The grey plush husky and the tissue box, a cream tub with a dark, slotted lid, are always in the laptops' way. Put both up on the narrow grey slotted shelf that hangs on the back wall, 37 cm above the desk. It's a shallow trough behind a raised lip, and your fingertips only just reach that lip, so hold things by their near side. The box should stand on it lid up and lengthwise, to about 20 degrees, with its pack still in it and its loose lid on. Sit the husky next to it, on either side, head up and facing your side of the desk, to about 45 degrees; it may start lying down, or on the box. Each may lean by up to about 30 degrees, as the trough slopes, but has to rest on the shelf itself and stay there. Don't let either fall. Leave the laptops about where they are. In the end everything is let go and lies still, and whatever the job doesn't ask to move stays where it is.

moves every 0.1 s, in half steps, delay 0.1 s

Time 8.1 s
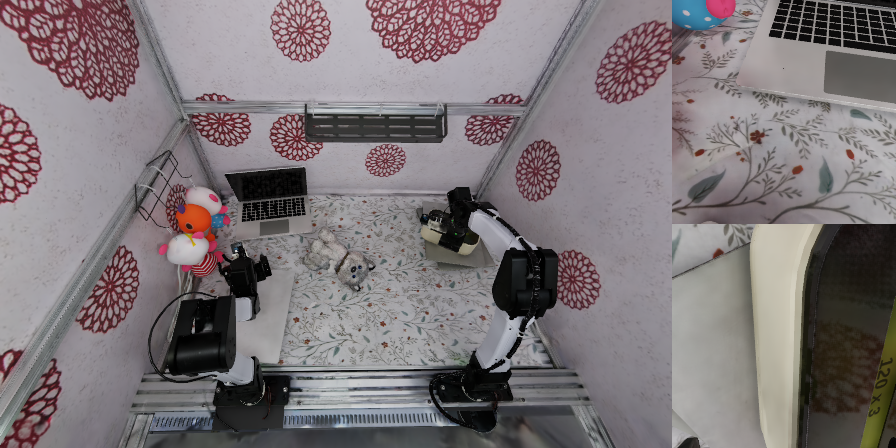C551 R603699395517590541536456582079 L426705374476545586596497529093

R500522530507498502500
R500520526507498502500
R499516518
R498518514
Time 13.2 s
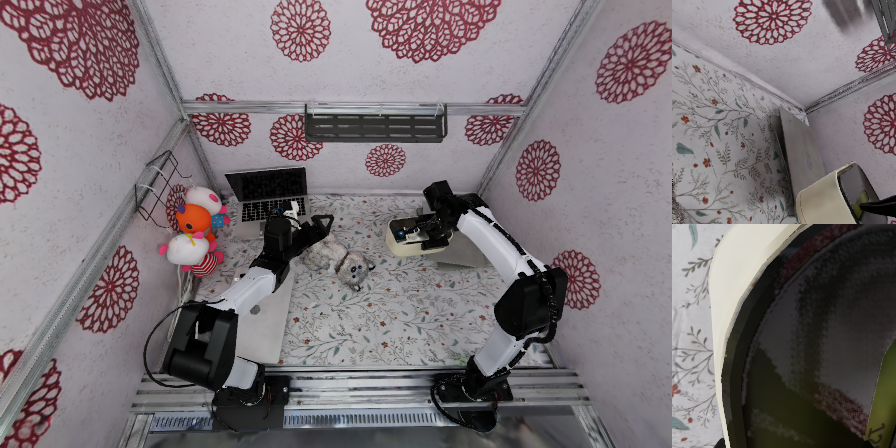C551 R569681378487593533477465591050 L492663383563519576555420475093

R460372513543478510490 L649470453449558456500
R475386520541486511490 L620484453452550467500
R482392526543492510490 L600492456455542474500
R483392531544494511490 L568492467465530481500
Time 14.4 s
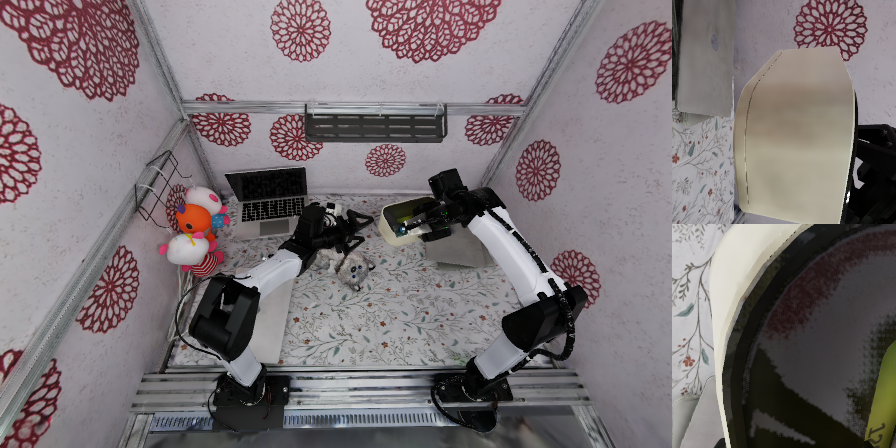C551 R561662377476585546466448578050 L524659374592517536519402497093

R500508513 L506490498
R499510508 L504494499
R499512506 L503494500
R498512504 L501496502
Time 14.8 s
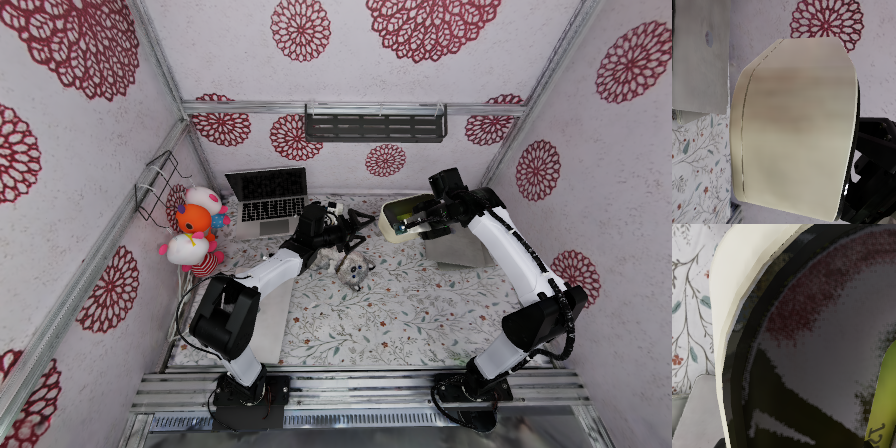C551 R561661379476584549466446577050 L525658373593516534518402497093

R500512503 L501496502
R500510500
R502506499
hold
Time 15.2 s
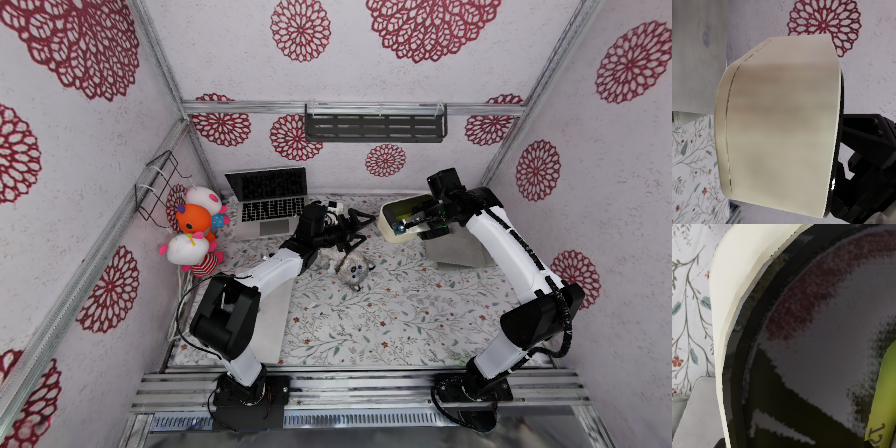C551 R561662379477585548466447578050 L525658374593515534518402496093

hold
hold
L515502506500500503500
L533502513
L545504516502498506500
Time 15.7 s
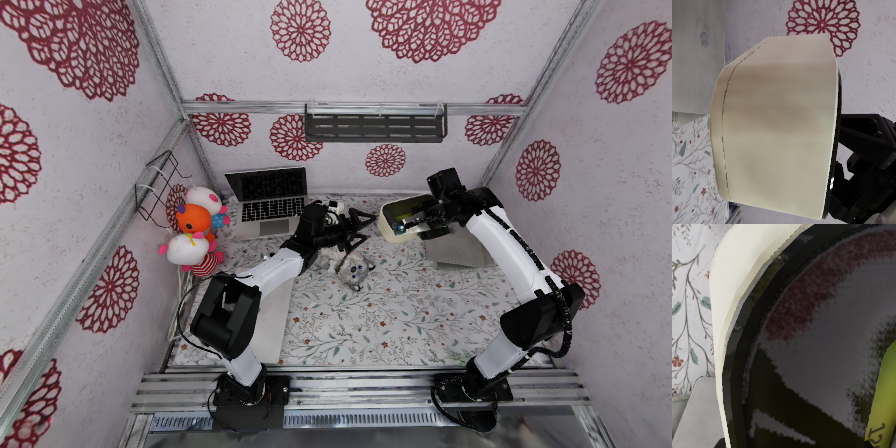C551 R561662379477585548466447578050 L526657374593515534517402495093

L546512517501496507500
L536522520501496504500
L527530522501496502500
L512528519
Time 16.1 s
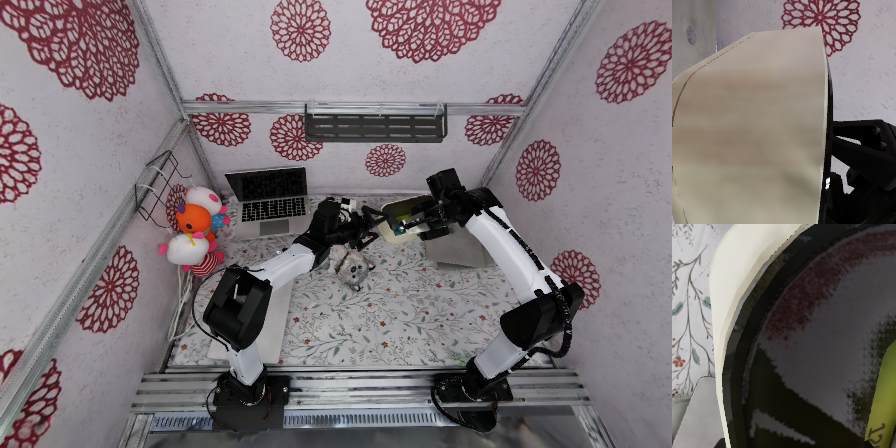C551 R561663379477585547466447578050 L534657375594515532518402493093

L512518516504496495500
L513506513505496491500
L514506512507496489500
L513508510504498489500
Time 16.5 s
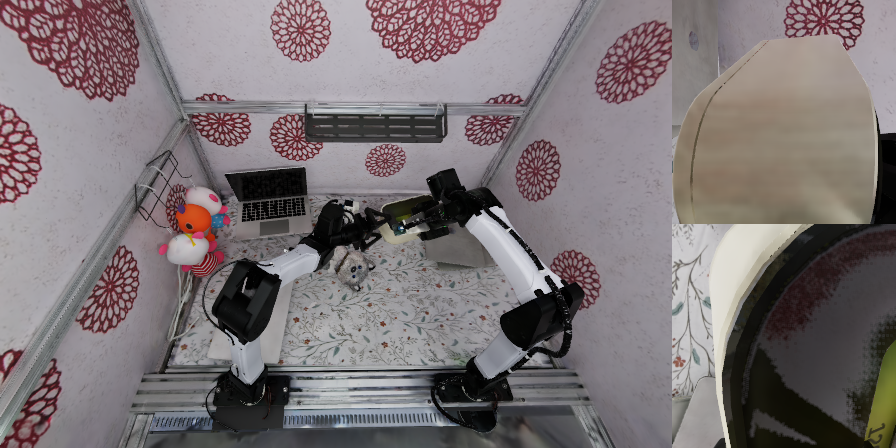C551 R561663379477585547466447578050 L538661378594513533516402492093

L513506510504498489500
L512504509503498488500
L513502507503498488500
L511502507504498489500
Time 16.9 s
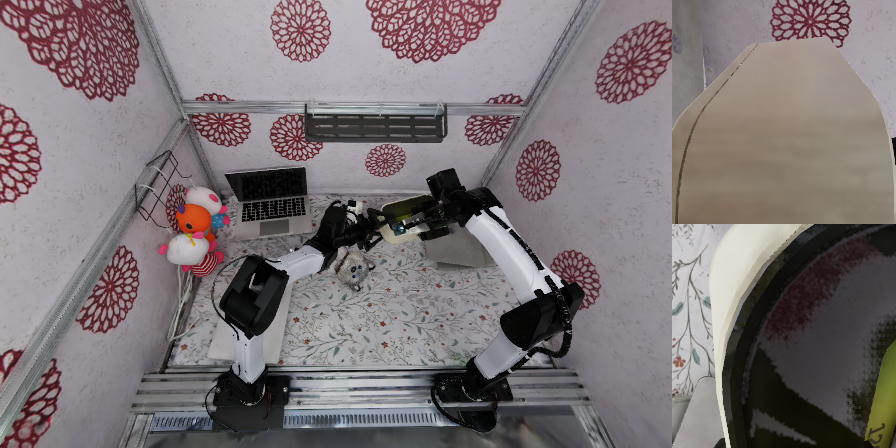C551 R561663379477585547466447578050 L540661379594506532510401490093

L505502506502496493500
L499502506
L495502504500496497460
L497504502500496500460
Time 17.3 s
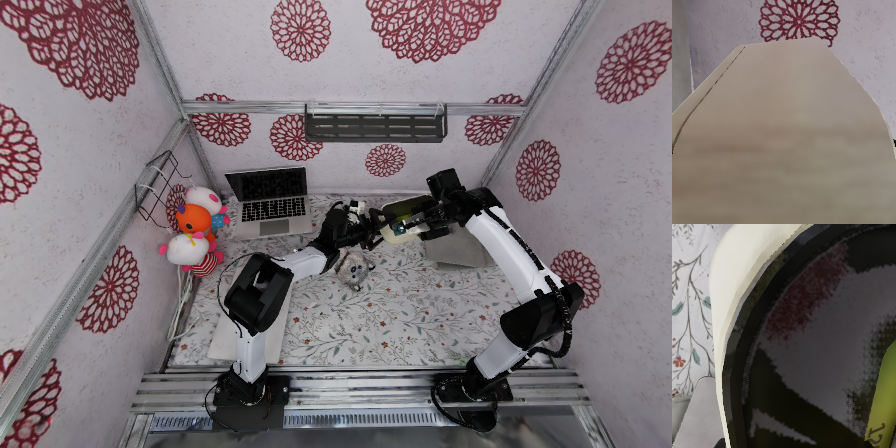C551 R561663379477585547466447578050 L542661379595503532507401489083

L497504502500498500460
L497502500500498500460
L497502500500498500460
L497502500500498500460
